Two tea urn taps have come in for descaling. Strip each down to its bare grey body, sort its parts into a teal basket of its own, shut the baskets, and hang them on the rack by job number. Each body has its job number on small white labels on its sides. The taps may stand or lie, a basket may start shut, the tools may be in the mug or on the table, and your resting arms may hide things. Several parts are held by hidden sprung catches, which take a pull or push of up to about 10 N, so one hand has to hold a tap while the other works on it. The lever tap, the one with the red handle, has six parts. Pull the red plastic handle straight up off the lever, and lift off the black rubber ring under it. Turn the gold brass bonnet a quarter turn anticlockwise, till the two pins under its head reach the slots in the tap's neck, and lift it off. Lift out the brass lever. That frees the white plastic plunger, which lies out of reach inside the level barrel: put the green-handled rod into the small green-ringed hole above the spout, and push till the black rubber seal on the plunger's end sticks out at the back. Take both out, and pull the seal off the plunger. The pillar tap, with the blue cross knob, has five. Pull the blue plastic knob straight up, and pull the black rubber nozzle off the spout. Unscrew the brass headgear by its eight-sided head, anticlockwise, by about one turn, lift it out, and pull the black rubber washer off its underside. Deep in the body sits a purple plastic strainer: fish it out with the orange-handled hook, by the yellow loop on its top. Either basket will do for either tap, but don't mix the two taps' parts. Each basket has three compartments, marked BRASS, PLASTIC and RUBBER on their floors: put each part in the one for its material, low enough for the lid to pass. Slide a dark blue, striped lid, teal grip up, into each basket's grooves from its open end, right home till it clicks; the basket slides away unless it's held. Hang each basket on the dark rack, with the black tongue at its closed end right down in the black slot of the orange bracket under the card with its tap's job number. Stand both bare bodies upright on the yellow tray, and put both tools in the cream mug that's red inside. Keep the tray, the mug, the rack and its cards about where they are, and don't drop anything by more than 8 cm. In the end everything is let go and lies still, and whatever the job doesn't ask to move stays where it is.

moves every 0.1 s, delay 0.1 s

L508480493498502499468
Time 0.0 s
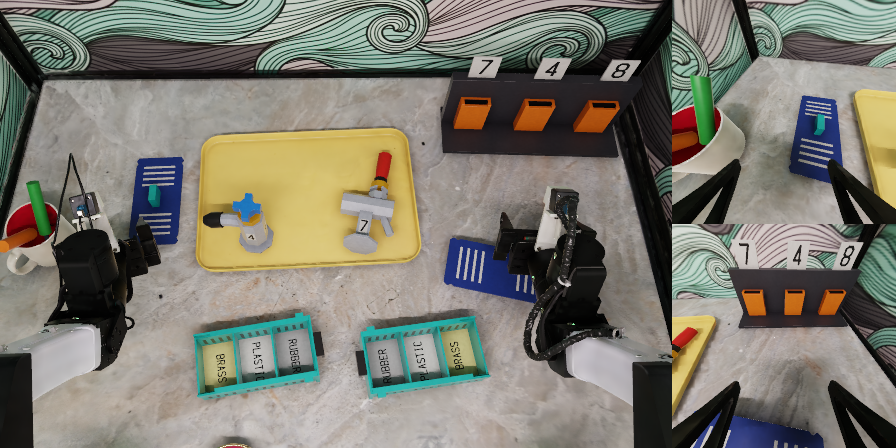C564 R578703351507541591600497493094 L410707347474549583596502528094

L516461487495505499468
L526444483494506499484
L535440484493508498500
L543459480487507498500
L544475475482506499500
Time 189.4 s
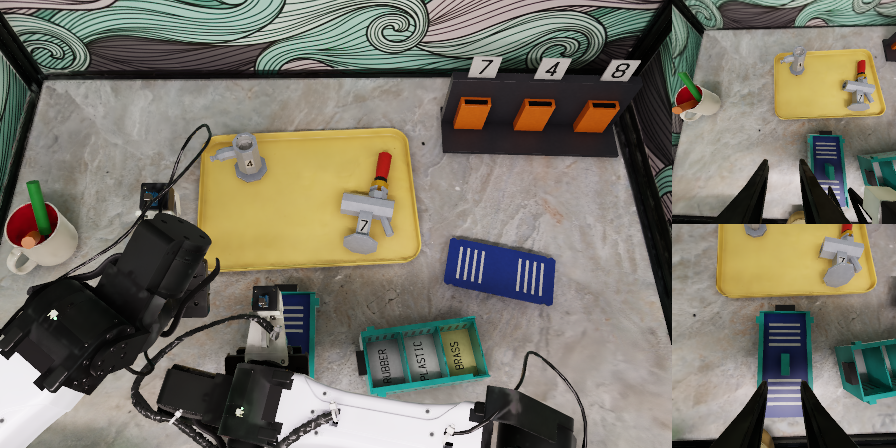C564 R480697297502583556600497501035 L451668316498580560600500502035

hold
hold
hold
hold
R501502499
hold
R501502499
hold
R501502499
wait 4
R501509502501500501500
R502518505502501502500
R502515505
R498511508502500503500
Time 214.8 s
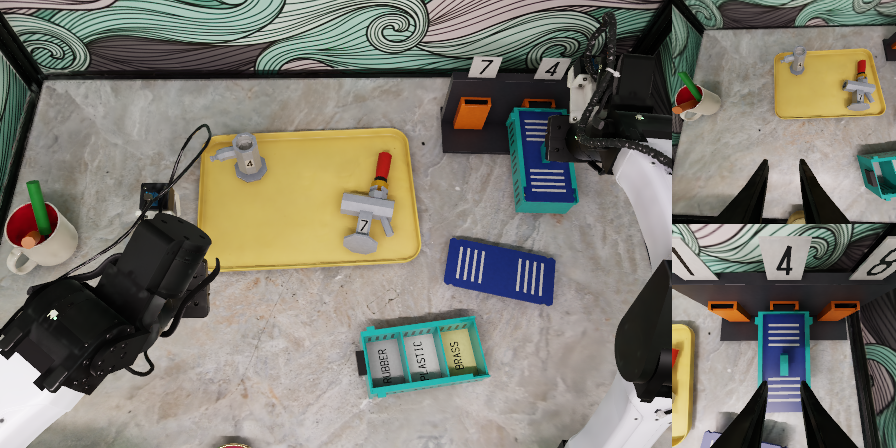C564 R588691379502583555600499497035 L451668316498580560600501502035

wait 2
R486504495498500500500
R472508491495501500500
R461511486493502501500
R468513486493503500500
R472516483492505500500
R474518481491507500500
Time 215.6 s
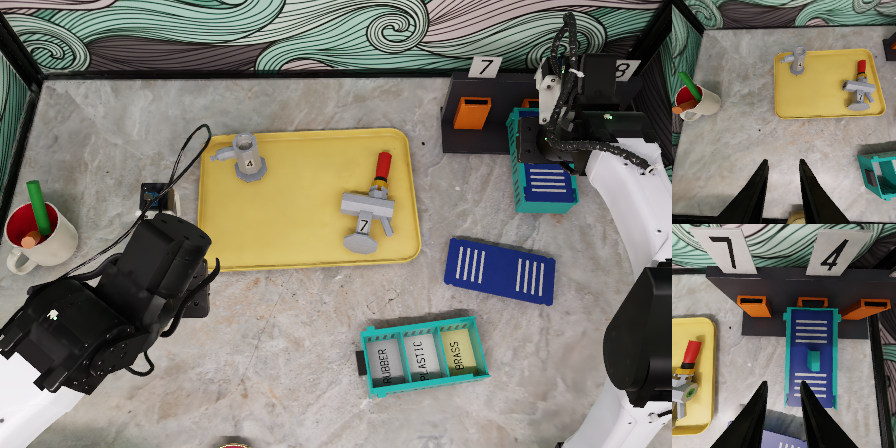C564 R575691377499585553600501501035 L451668316498580560600501502035

R469520479490508499500
R475517482491507499500
R473518481491506499500
R474519481490508499500
R470520480490508498500
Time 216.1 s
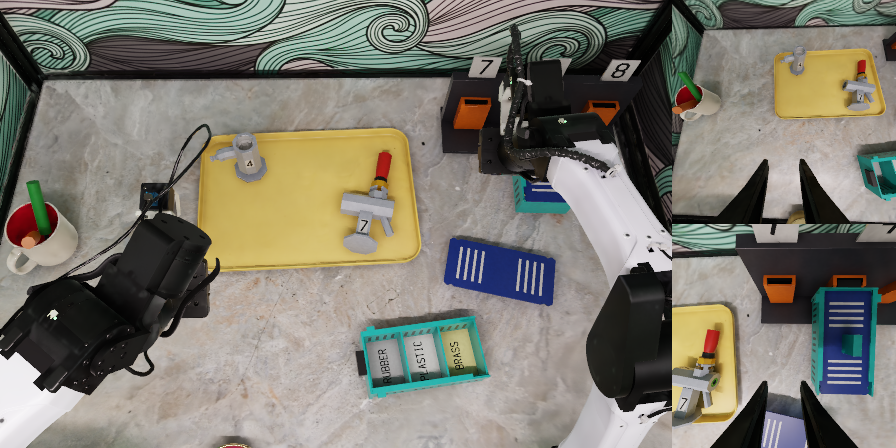C564 R562693372499588547600502499035 L451668316498580560600501502035

R476519484491507498500
R475519485491507498500
R475521486490508498500
R470525485489508497500
R476527487489506497500
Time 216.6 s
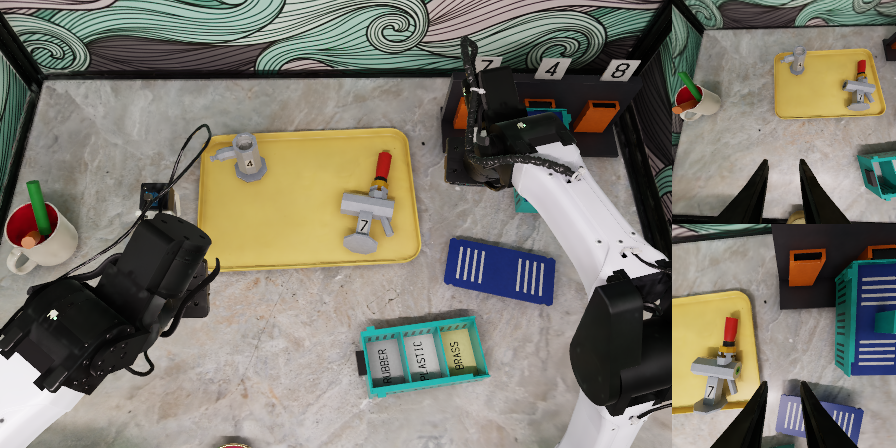C564 R549694367499591541600503495035 L451668316498580560600501502035

R475529484489506497500
R476529484488507496500
R470528484488508496500
R477526486490506496500
R476528483489506496500
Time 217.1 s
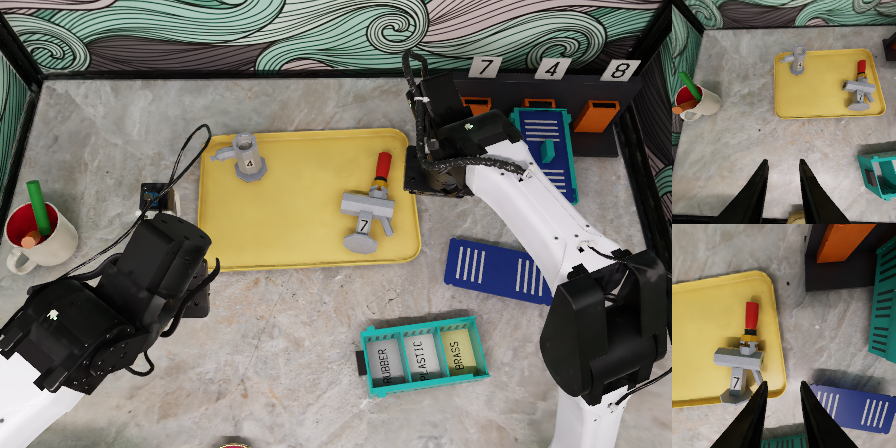C564 R534697362498594533600504493035 L451668316498580560600501502035

R476528482488507495500
R472528484488507495500
R478528484489506495500
R482528482489506495500
R488526484490506495500
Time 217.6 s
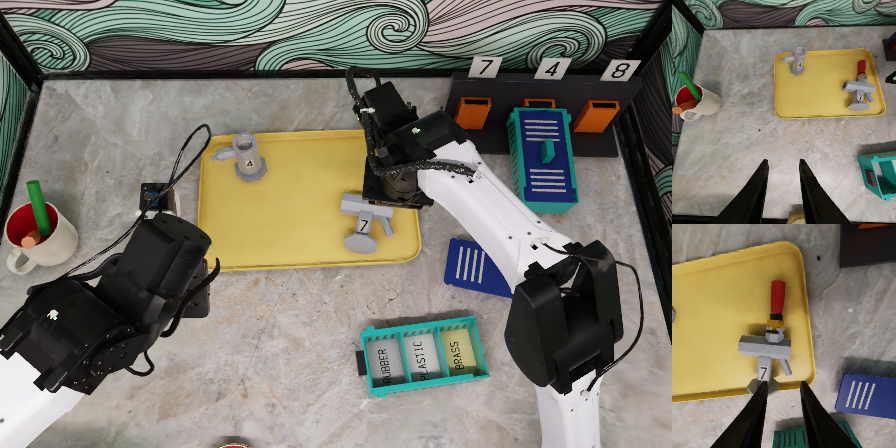C564 R521700358498596526599504490035 L451668316498580560600501502035

R488525487491506495500
R490526487491505495500
R491525487491504495500
R494525488492503495500
R496524489492503495500
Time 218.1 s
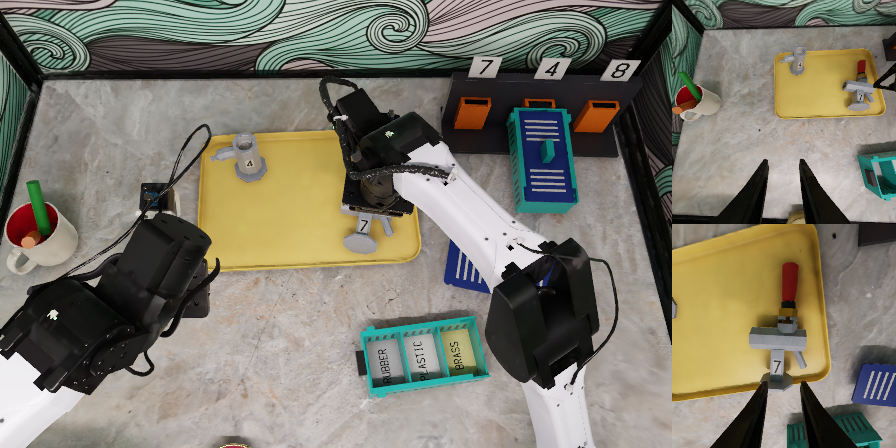C564 R515702355499597523599504486035 L451668316498580560600501502035

R496524489492503495500
R495524490492503495500
R495524490492502495500
R498524490493502495500
R502523491493502495500
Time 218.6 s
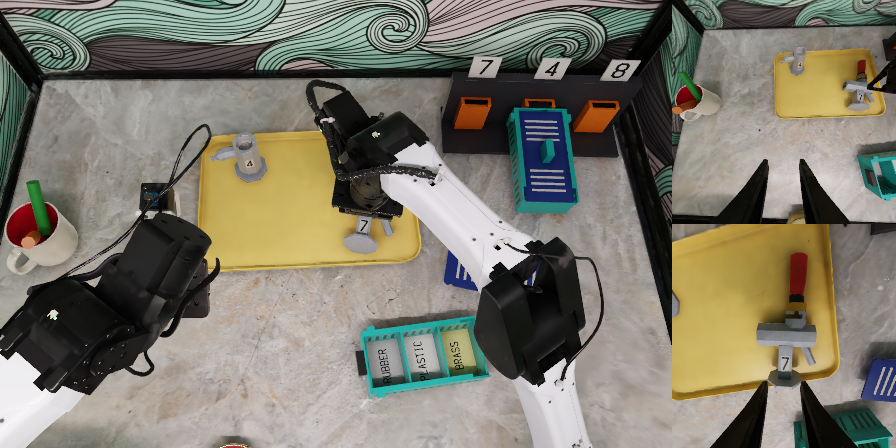C564 R511702354499598520599504485035 L451668316498580560600501502035

R504522492493502495500
R505522492494502494500
R504522493494502494500
R504523493494501494500
R504520494495501495500
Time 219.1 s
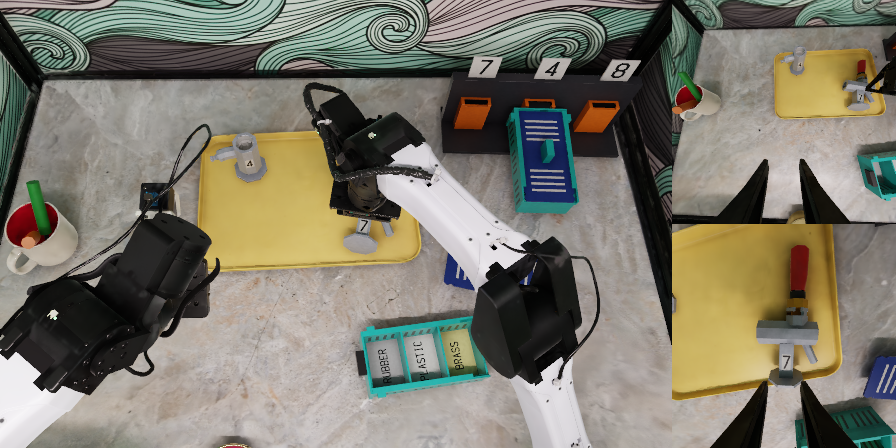C564 R511704353500598518599503484035 L451668316498580560600501502035

R504512496497501496500
R504503498
R503500500
R502500500
hold
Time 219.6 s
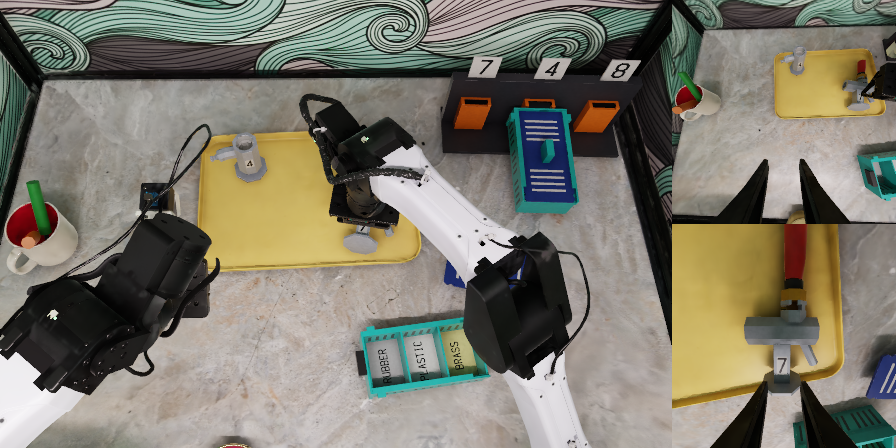C564 R512708352504599514599498483035 L451668316498580560600501502035

hold
hold
R499510501500500501500
R498518502
R497524503500501502500
R496519504
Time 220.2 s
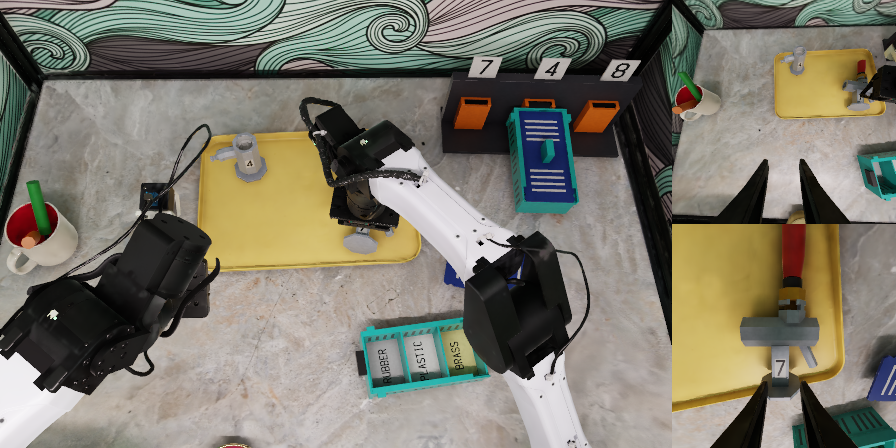C564 R512710352505599514598497483035 L451668316498580560600501502035

R496517505
R496516505
R498516504
R498516504
R498515503
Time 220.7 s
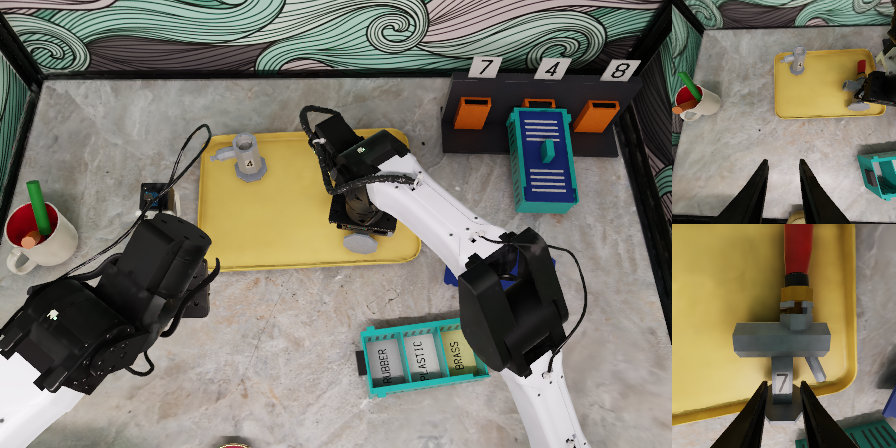C564 R512715353505599515598498482035 L451668316498580560600501502035

R499515504
R500515503
R500513503
R499510502
R499507502
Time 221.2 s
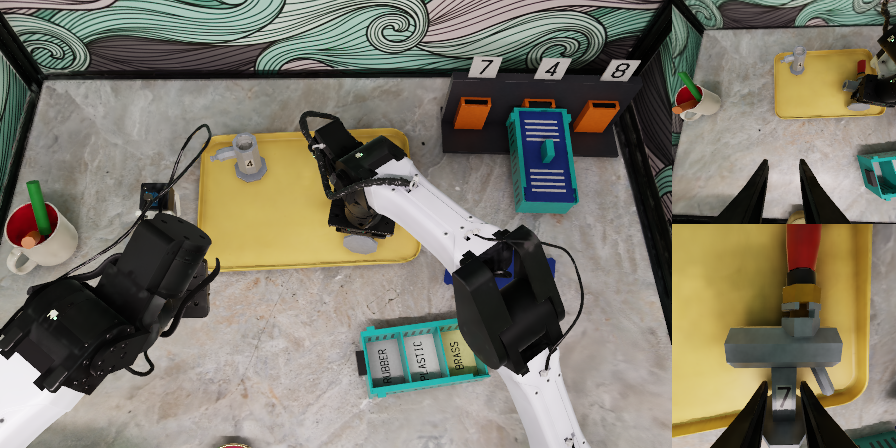C564 R511719353504599515598498482035 L451668316498580560600501502035

R500506501
R500506501
R500506501
R499505500
R499503500
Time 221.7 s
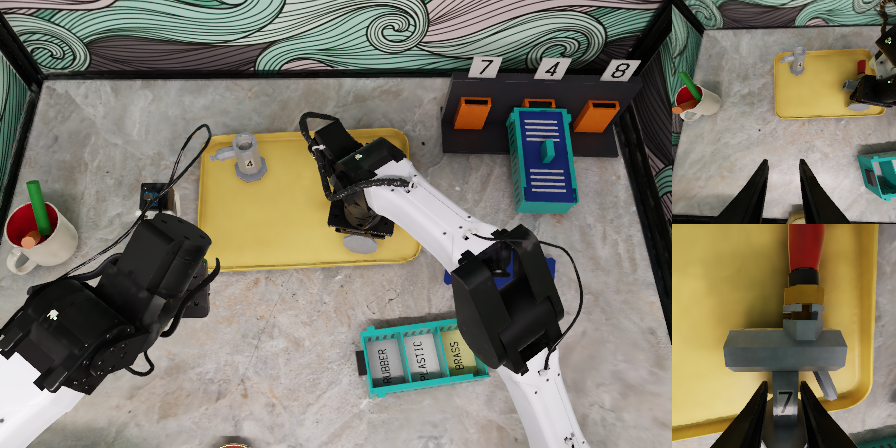C564 R511720353504599515598499482035 L451668316498580560600501502035

R499502499
hold
hold
hold
hold
R500500500499500500465
